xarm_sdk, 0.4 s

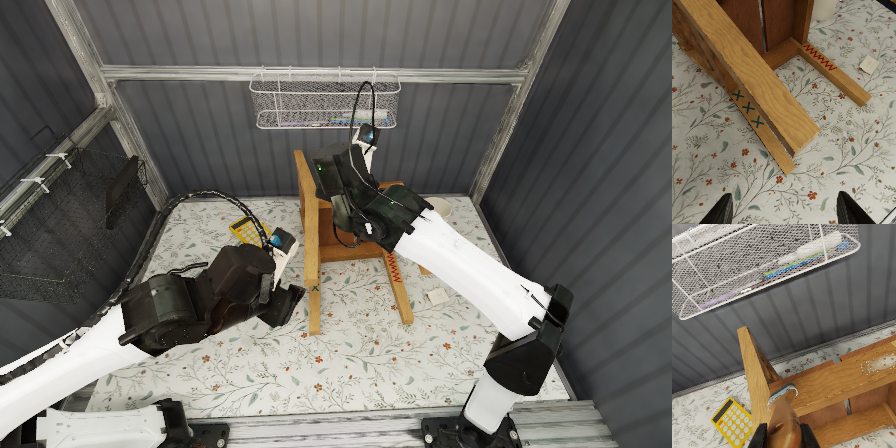R 390 -41 409, 95 0 -32, -11 -94 -33, 18. L 204 71 291, 63 -43 -64, -56 -83 0, 58. Camera -121 -5 805, 68 -3 -73, -2 -100 2
right.set_servo_cartesian([389.8, -41.2, 409.2, -134.7, -62.7, -48.5])
right.set_gripper_position(165)
left.set_servo_cartesian([203.6, 70.7, 291.1, -179.9, -49.9, -34.3])
left.set_gripper_position(527)

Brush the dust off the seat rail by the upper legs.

right.set_servo_cartesian([383.4, -62.5, 397.4, -142.4, -63.3, -48.6])
right.set_gripper_position(0)
left.set_servo_cartesian([203.6, 70.7, 291.1, -179.8, -49.9, -34.3])
left.set_gripper_position(525)
